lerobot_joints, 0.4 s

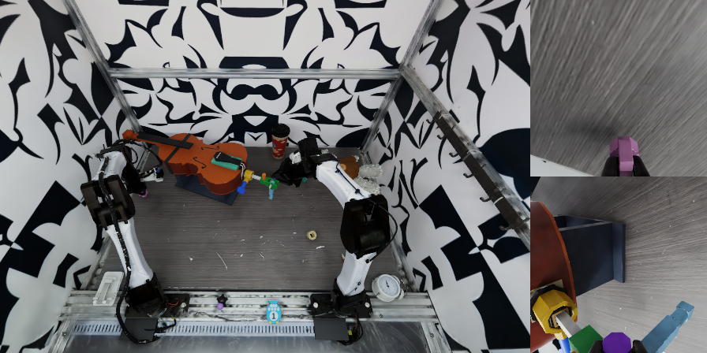R joints 15 106 88 -40 -35 47, 418 -92 178, 28 67 -69, -25 -64 -73, 15. L joints 23 137 119 -70 1 84, 433 485 41, 1 1 -100, -87 -49 -2, 6. Camera -137 -39 897, 61 -1 -79, 0 -100 1
{"right_j1.pos": 15.2, "right_j2.pos": 105.9, "right_j3.pos": 88.2, "right_j4.pos": -40.2, "right_j5.pos": -35.2, "right_j6.pos": 46.6, "right_grip.pos": 17, "left_j1.pos": 23.2, "left_j2.pos": 136.9, "left_j3.pos": 119.2, "left_j4.pos": -70.1, "left_j5.pos": 0.9, "left_j6.pos": 83.9, "left_grip.pos": 7}

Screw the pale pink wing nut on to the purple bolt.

{"right_j1.pos": 16.3, "right_j2.pos": 105.5, "right_j3.pos": 87.6, "right_j4.pos": -42.6, "right_j5.pos": -36.2, "right_j6.pos": 46.8, "right_grip.pos": 0, "left_j1.pos": 24.1, "left_j2.pos": 125.1, "left_j3.pos": 112.5, "left_j4.pos": -72.8, "left_j5.pos": -0.2, "left_j6.pos": 83.3, "left_grip.pos": 0}
